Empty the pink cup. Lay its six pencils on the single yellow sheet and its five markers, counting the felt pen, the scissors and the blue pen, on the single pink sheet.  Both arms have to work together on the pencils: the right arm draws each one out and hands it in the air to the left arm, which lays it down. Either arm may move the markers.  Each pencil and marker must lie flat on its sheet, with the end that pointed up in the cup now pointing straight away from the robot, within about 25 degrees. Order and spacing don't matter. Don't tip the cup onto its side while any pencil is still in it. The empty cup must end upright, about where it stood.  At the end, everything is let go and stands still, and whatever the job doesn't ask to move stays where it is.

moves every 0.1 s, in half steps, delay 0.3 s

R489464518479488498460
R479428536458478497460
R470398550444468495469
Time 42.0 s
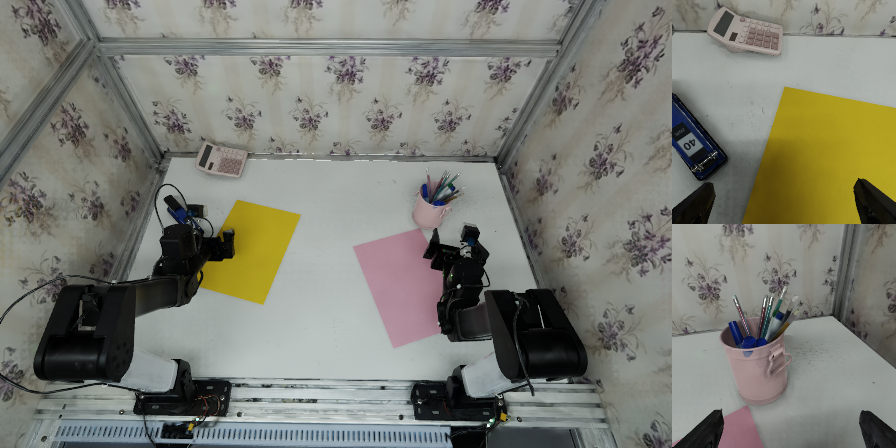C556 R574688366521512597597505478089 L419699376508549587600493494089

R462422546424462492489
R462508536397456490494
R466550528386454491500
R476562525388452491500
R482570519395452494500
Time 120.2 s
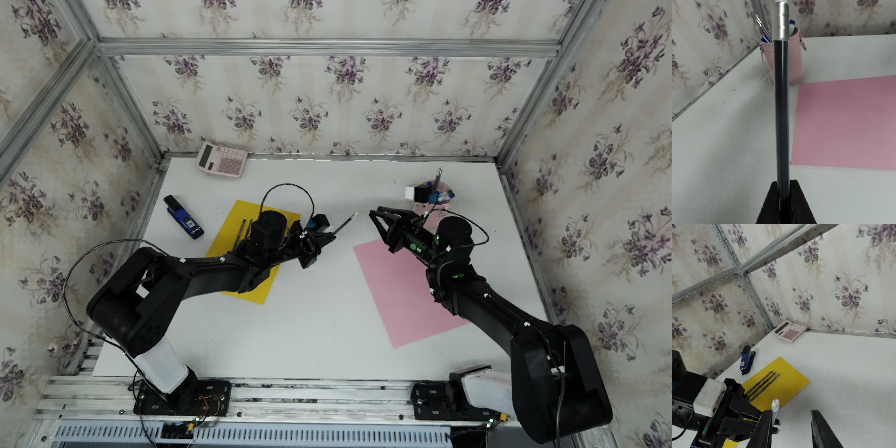C556 R523659366431508572568541561024 L495688365579538548545516412004

R603582540439510436509 L370538517436430531497
R602576533443510438500 L366538511434430532497
R602564529448510441500 L365540506434432532497
R603554530451512442500 L364546502432432533497
R606548531454512442500 L368560494431434534497
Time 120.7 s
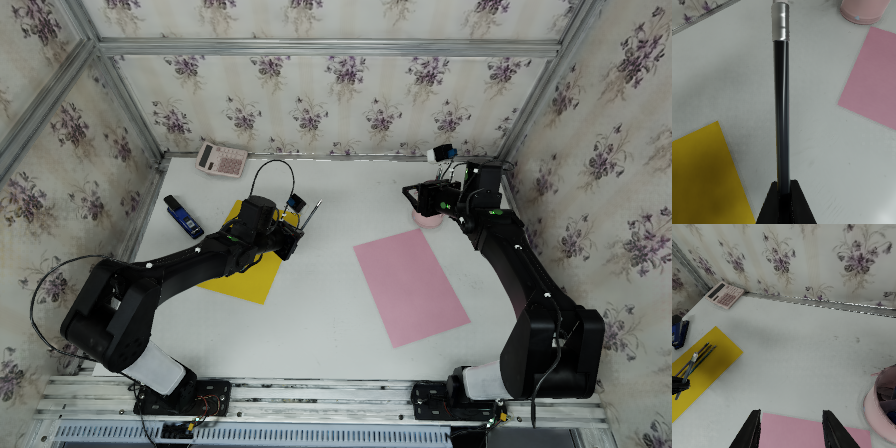C556 R545662382450550571586528542039 L474693370550568554575498434004

R608544531454512442500 L370562487429436536497
R578536514465508456500 L394564482442448529497
R549530496474504472500 L414564479455458524497
R523522480482500483500 L444570472470474517497
R513510488492498489500 L467570480484486512497
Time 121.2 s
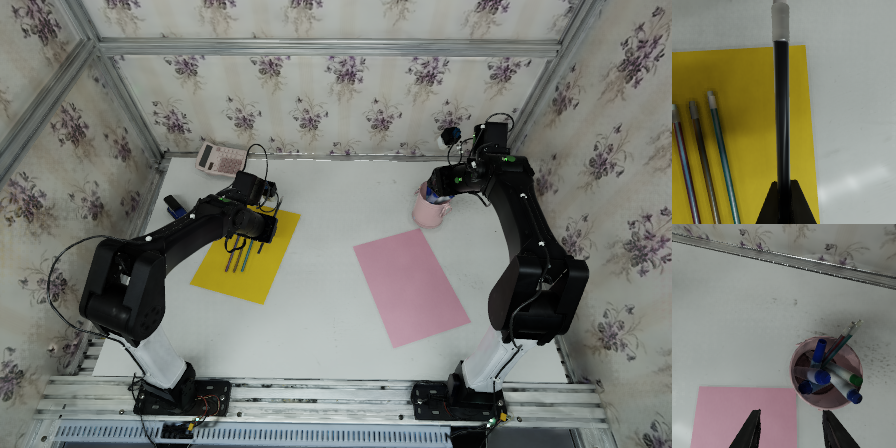C556 R563668392476578557595508529039 L453700376518591537595493470004

R510502500497498492500 L480554490493492508497
R508500504 L484544492496494505497
R505498506 L487528500499496506497
R502500506 L487518502501496504497
R501504502 L487512500501496504497
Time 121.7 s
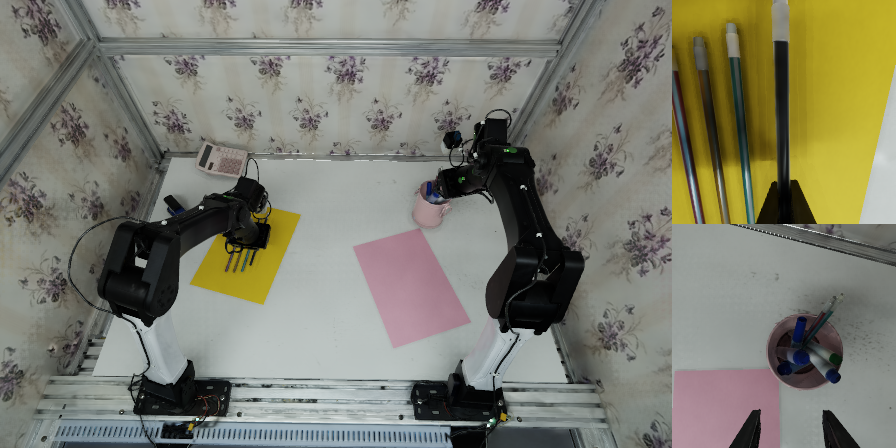C556 R567671390484585550596503527039 L445713372508597523598496482004

L485512496499496506497
L485510494498496507497
L485508494498496507497
L485508494498496507497
L485508494496496505497
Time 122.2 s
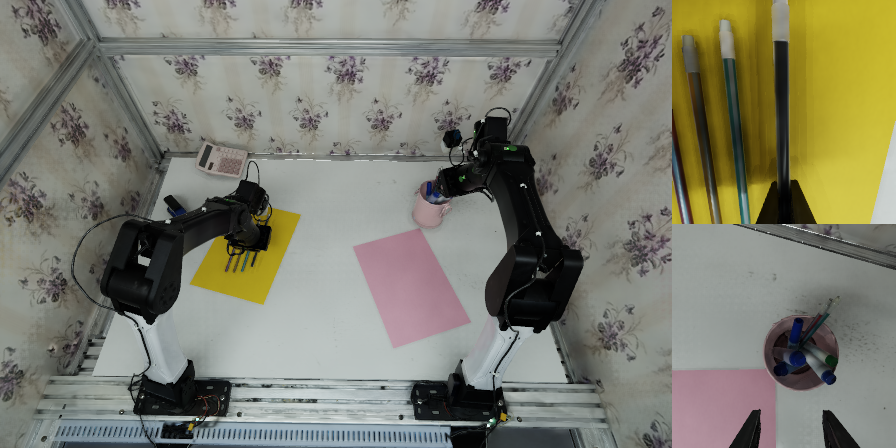C556 R568671391485585550596501528039 L446715373508597524598496483004

L488508494496496505497
L491506494
L492504493
L494502495
L496502495
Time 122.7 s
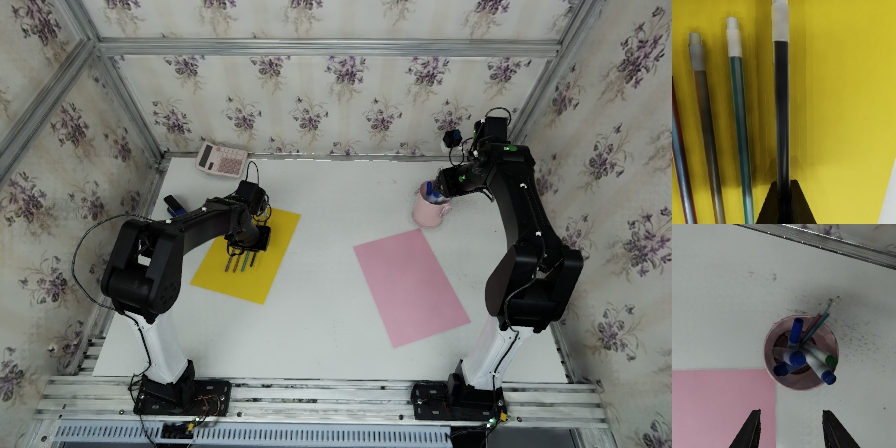C556 R568671391485585550596501528039 L445715373506597524599498484004

hold
hold
hold
hold
hold
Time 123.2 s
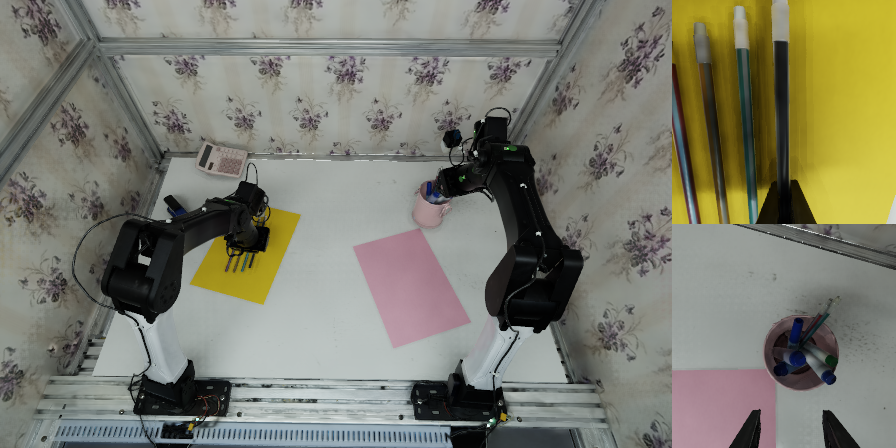C556 R568671391485585550596501528039 L444716372505597523599499485004

R512502533511500522482 L501498502500502500514
R525504566522500543482 L501498502500500500513
R535506594529500558490 L501496502500500500510
R534506605532498566500 L501494502
R520494613536494565500 L502478503
R513472618542494563500 L502462503
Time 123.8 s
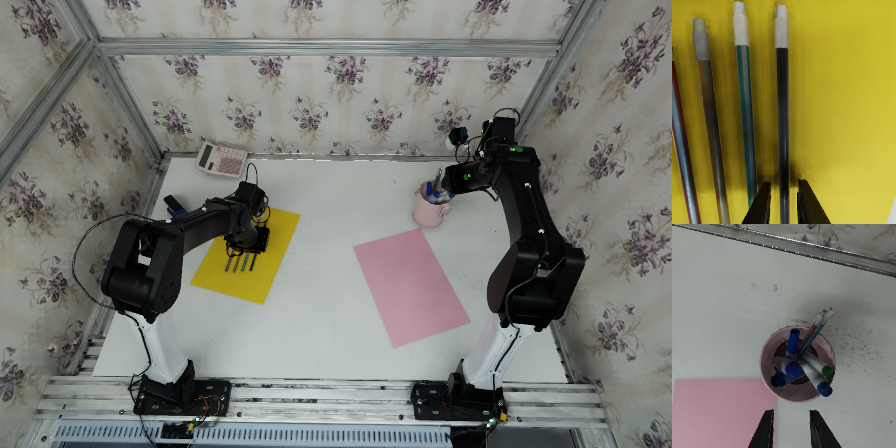C556 R571672395477581554596510527022 L443716372504597523599499485015

R499456588536492545500 L502434506
R492452553526492528500 L504410512506502498500
R486452525518492514500 L504418512508502497500
R488458517514494509500 L503434508508502497500
R491470512511496504500 L502456503508500497500
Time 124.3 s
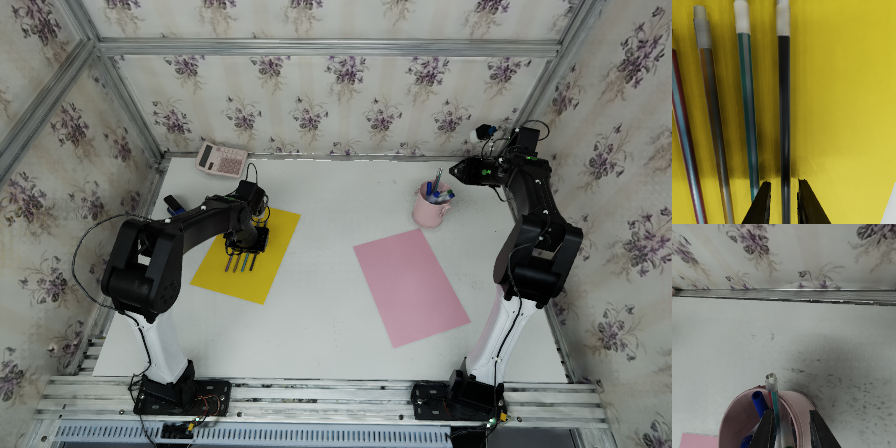C556 R579679412454561565589538527022 L443714371503598519599500485015

R493478510508498504500 L504466505506500498500
R496482508507498502500 L504466509508500497500
R496486505 L506466511509502496500
R498492504 L504468512510502497500
L506472511509502496500
